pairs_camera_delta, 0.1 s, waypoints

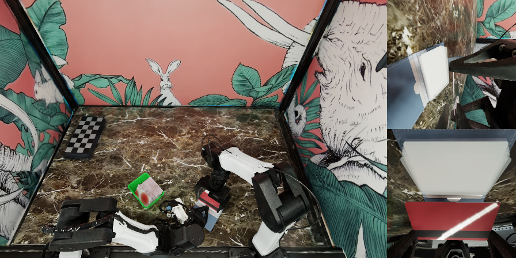R 56 278 820, -25 84 48, 83 44 -34, 85. L 44 298 802, 53 -31 78, 26 -82 -50, 8. Camera 881, 1 -63 -77

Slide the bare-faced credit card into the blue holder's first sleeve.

R: position x=-9 y=+23 z=+4 rotation rx=+8.1 ry=+4.6 rz=-3.6 grip=-4 | L: position x=-16 y=+31 z=+9 rotation rx=-6.4 ry=+1.2 rz=+9.0 grip=-8
